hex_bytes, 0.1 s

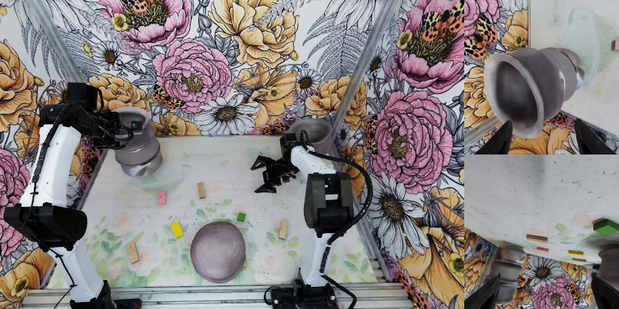R 96 737 521, -68 73 7, 11 20 -97, 93. L -376 544 570, 9 80 59, 7 59 -81, 67. Camera 862, 0 75 66, 100 0 0

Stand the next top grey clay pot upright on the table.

80180E8047FE8027F300080582880B7E08037FD4C5
